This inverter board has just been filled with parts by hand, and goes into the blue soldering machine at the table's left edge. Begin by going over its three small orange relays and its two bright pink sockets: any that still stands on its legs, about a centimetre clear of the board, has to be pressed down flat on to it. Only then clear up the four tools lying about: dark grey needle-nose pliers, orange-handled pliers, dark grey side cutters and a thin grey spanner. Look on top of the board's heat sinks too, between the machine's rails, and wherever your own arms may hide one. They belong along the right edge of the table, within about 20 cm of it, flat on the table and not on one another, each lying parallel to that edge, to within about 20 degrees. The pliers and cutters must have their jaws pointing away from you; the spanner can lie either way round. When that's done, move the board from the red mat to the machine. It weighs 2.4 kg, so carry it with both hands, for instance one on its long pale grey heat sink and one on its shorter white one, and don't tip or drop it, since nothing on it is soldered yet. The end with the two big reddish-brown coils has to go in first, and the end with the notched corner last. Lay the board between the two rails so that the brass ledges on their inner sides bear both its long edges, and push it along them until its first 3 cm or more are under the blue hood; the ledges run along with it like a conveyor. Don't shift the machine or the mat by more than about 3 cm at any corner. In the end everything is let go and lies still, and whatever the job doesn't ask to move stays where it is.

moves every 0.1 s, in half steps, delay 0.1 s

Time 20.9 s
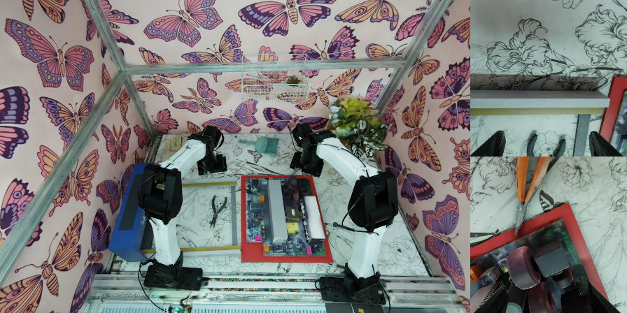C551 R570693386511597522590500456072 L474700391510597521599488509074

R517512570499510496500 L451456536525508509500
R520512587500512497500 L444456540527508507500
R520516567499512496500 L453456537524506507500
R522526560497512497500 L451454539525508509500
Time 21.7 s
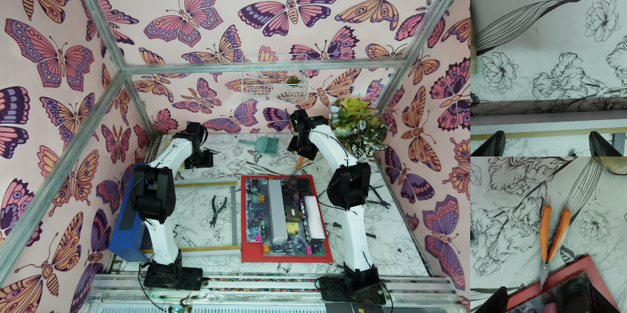C551 R572695409515595526585501448072 L459698398506595530600493502074

R518534516494508497500 L474454528523504506500
R515536507494508497500 L477456525520504506500
R515540504494506497500 L478456524520502506500
R515546504494506497500 L480456522518502505500
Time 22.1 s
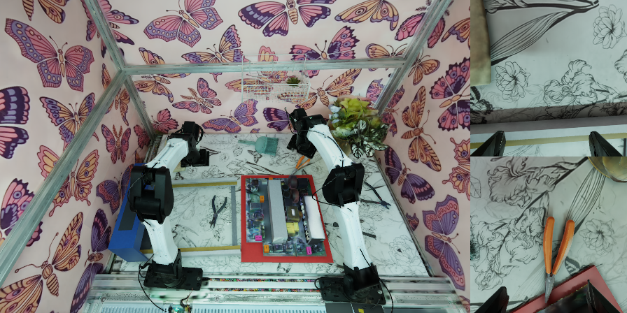C551 R573697412516595526584501446072 L455697400505594533600495500074

R514550506494506497500 L481456524518500505500
R514548512496506499500 L481456524520500503500
R512540516500506500500 L481456524520500503500
R512542516499506499500 L483456522520500503500
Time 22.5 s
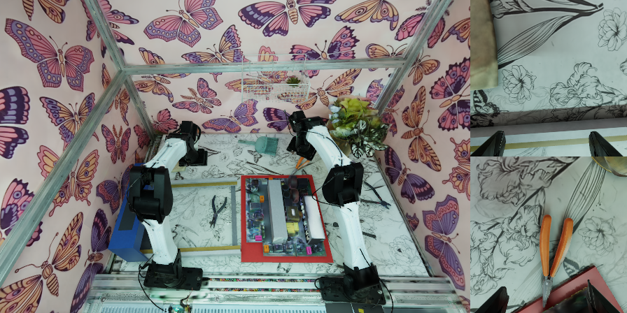C551 R573700412517596524583500444072 L453697401504594534600496498074

R513540513 L486456520517500503500
R511532511 L491458517517500503500
R511526509 L494458514516500502500
R511524509 L496458515516500502500
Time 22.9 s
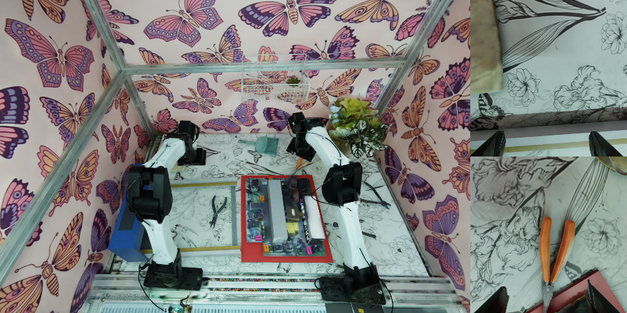C551 R573703412517596524582499443072 L452697402504593536600497498074

R511522509 L494458514516498502500
R511522509 L494458514516498502500
R511522506 L494462514516498502500
R507514504 L496474513510498502500
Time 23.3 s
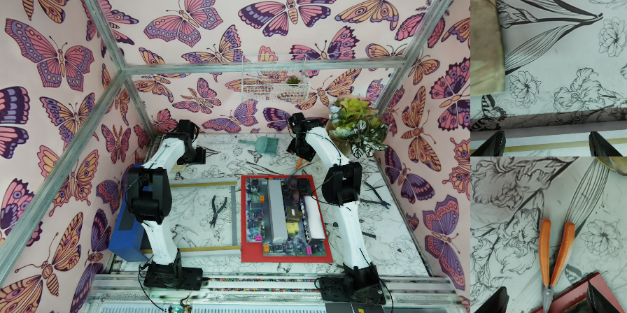C551 R574705413518596523582499443072 L452694403504592539600497497074

R503500506 L497488508
R499494504 L499500504
R497494503
R497496500
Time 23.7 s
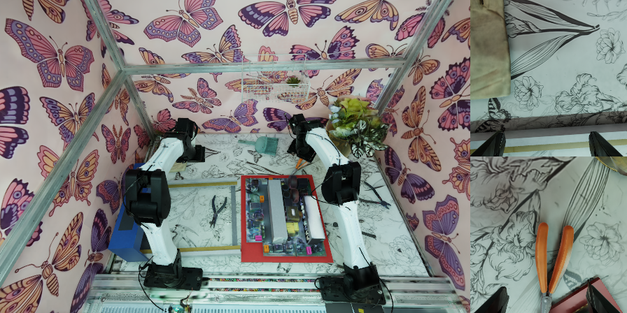C551 R575706413518596523582498442072 L451692404503591542600498498074

hold
hold
L500504500
L500508497
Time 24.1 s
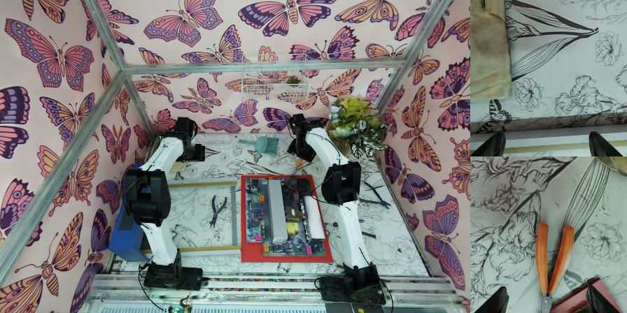C551 R575706413518596523582498442072 L451691404503590543600498498074

L500508497
L500508497
L500508497
L500508497
L500506497
L500504497
hold
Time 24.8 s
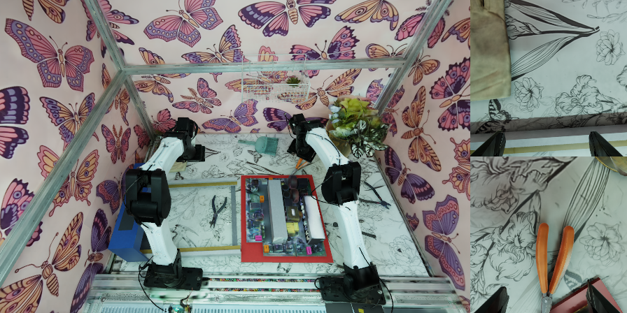C551 R575706413518596523582498442072 L451691404503591542600498498074

hold
R504522501 L489502480492500500500
R510544504 L477502461482500501500
R510554504 L465502444473500501500
R508534511507500502500 L466498439470502501500
